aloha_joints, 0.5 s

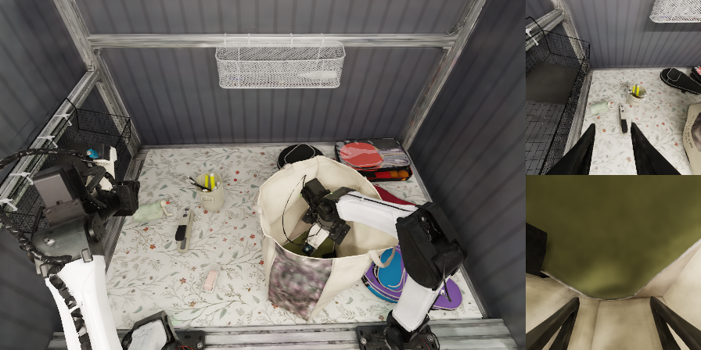R joints 31 102 66 -43 16 -111, 322 -163 40, 28 -15 -95, 62 78 6, 94. L joints 23 55 80 -57 20 13, 264 357 359, 86 0 -52, 0 -100 0, 45. Camera -137 53 865, 64 -2 -77, -2 -100 0
[0.398, 0.963, 1.392, -1.002, 0.343, 0.219, 0.47, 0.537, 1.788, 1.149, -0.759, 0.281, -1.940, 0.99]

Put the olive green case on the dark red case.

[0.398, 0.963, 1.392, -1.002, 0.343, 0.219, 0.48, 0.524, 1.829, 1.137, -0.717, 0.268, -1.961, 1.00]
